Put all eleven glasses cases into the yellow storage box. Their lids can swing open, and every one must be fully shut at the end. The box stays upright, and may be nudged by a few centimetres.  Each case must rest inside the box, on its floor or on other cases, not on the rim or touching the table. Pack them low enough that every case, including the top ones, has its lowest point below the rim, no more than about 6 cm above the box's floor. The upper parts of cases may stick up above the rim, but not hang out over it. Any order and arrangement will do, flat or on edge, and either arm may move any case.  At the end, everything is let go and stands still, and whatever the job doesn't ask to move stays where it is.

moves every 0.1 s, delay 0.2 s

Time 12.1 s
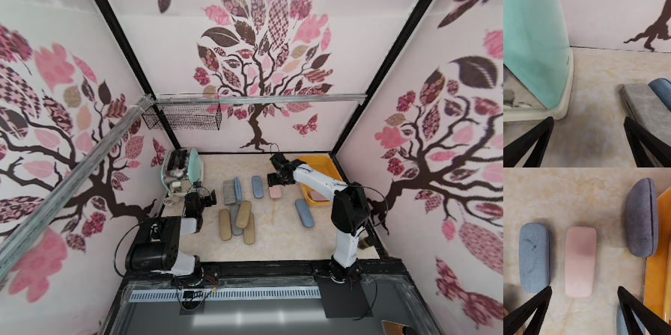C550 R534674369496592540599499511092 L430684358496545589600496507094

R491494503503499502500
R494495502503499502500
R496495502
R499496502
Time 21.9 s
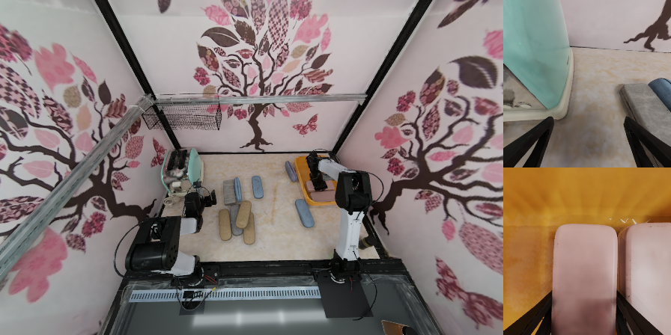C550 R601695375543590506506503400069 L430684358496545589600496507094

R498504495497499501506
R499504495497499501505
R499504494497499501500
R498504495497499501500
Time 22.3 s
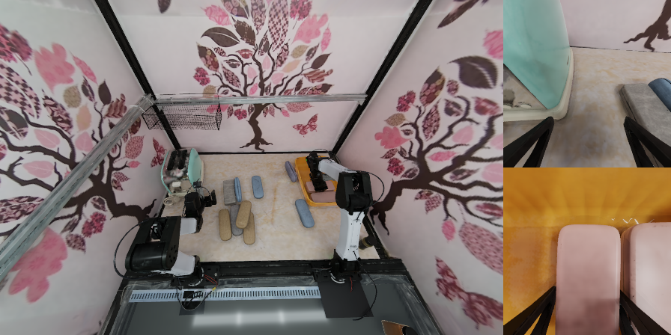C550 R601695374543590506506503400075 L430684358496545589600496507094

R498503496497499501500
R499503496
R499501497
R499498497
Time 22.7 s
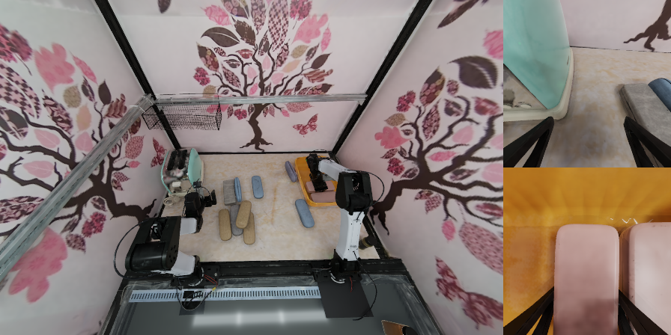C550 R601695374543590505507503400075 L430684358496545589600496507094

R499479497
R499461499
R496440501501499501500
R494425503503497501500
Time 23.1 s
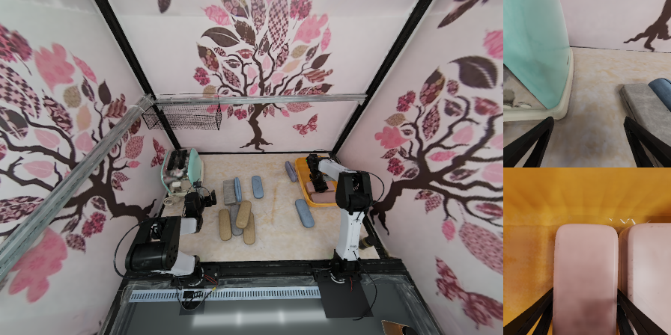C550 R601693372543590502507498400075 L430684358496545589600496507094

R475436501503488501500
R455455498501479500500
R430479494499466500518
R415493496499459500518
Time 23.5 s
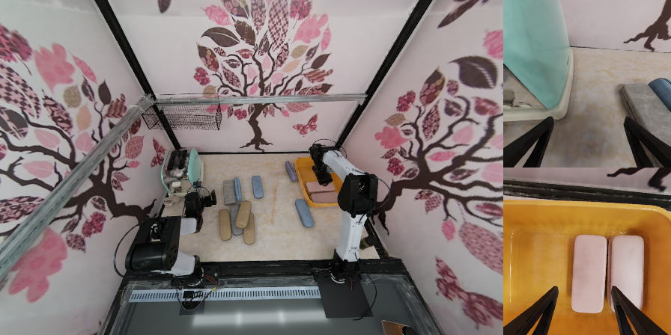C550 R596673374542590509516502401075 L430684358496545589600496507094

R410498499500455500510
R409496506503454501500
R408494510505453503500
R407493510505453503500
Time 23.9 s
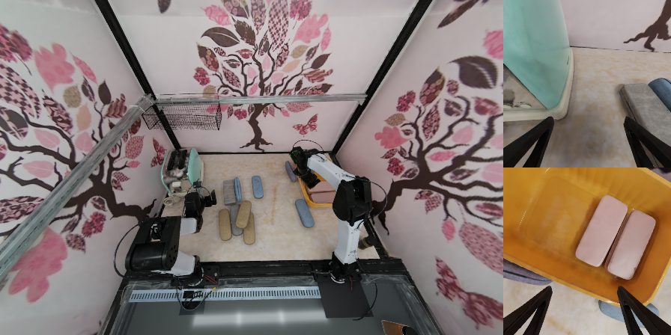C550 R571673369537591519553496416092 L430684358496545589600496507094

R406493509505453504500
R403492510505452504500
R400492512505452505500
R398497513505452504500
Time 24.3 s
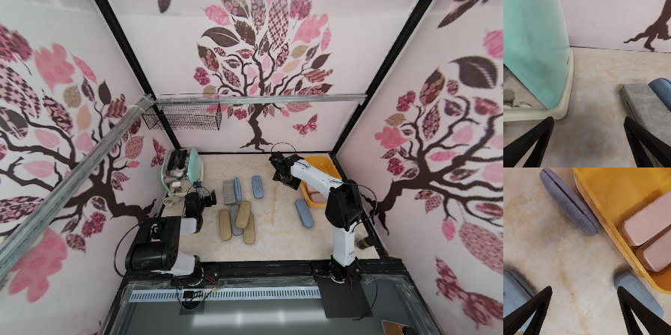C550 R539672366521592534590496457092 L430684358496545589600496507094

R413502511503458503500
R427504509502465503500
R453502510502477503500
R470500510503487503500
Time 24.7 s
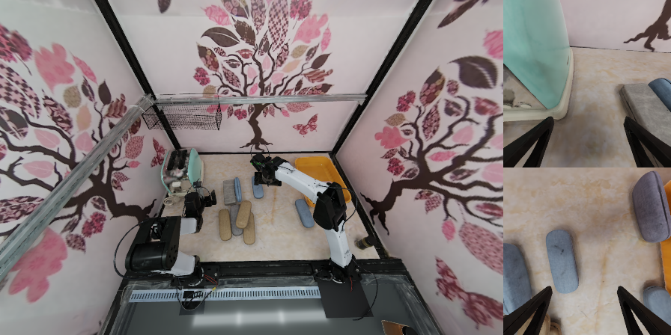C550 R515671367503592540600498496092 L430684358496545589600496507094

R484500509503494503500
R487501510503497504500
R489501510502498504500
R489501510502499504500
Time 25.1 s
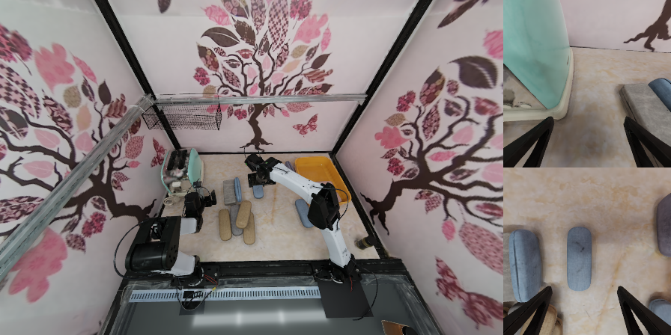C550 R508671367498592540599497511092 L430684358496545589600496507094

R488501510503499504500
R489501509503500504500
R492501508502500503500
R495499506
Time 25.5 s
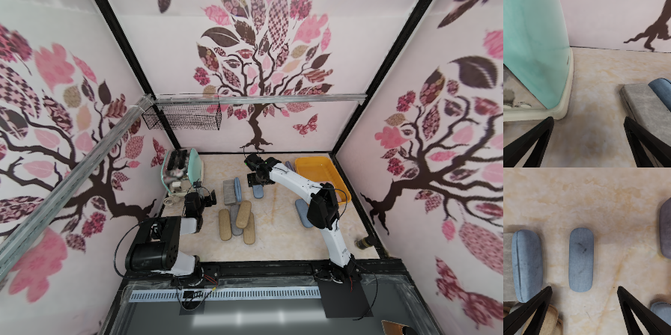C550 R507671368496591540599498512092 L430684358496545589600496507094

R497498503
hold
hold
hold
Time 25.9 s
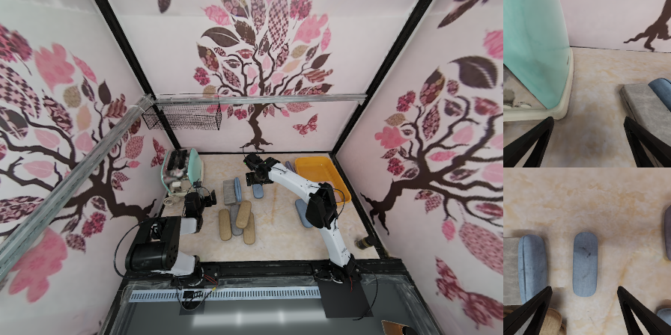C550 R505672369494591542599501513092 L430684358496545589600496507094

R500518504
R498537509
R498558509
R500574507
R502564505
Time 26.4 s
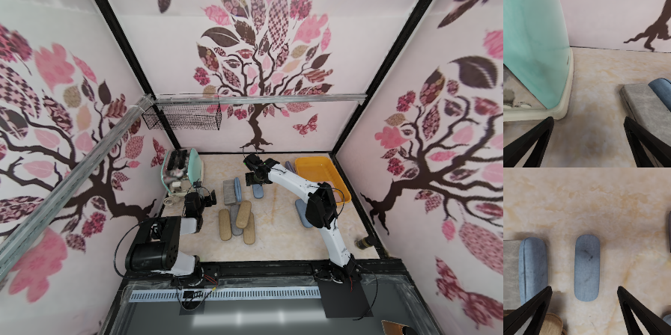C550 R504678371493590543599501513092 L430684358496545589600496507094

R501545506
R500520507503501502500
R500506507503501502500
R502504504
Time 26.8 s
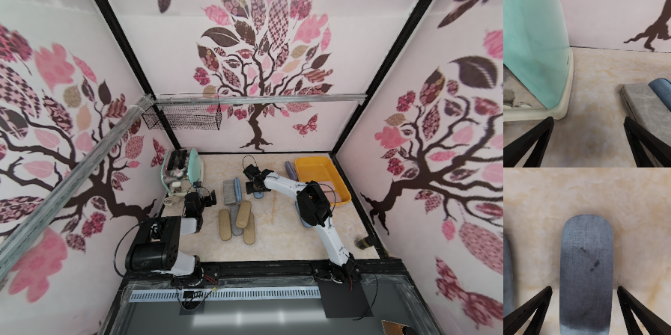C550 R504695370495592540599499513092 L430684358496545589600496507094

R505505501
R506505500
R507506499
R507506499
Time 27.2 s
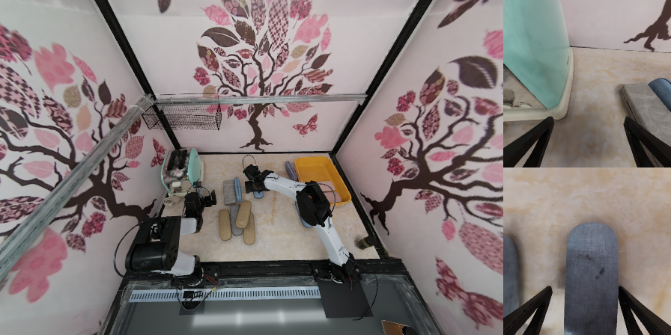C550 R503695372493590543599502513092 L430684358496545589600496507094

R506504499
R504501500500500500460
R502500500501500500460
R501499500501500500460
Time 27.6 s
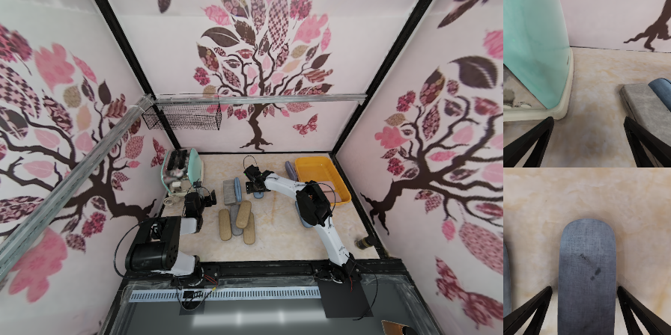C550 R504696372494591542599501512083 L430684358496545589600496507094

R500498500500500500460
R500498500500500500460
R500498500501500500460
R500498500
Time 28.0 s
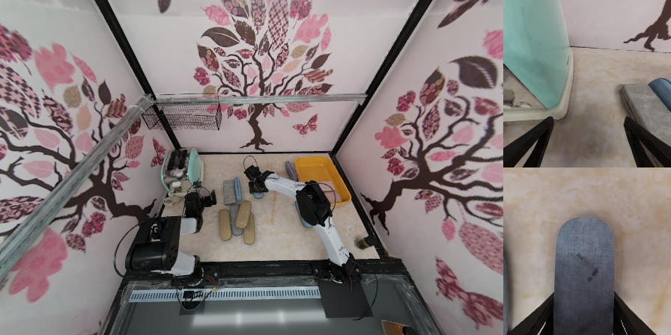C550 R504696372494591542599501512060 L430684358496545589600496507094

R500498500
R500489500
R500479500
R510454502
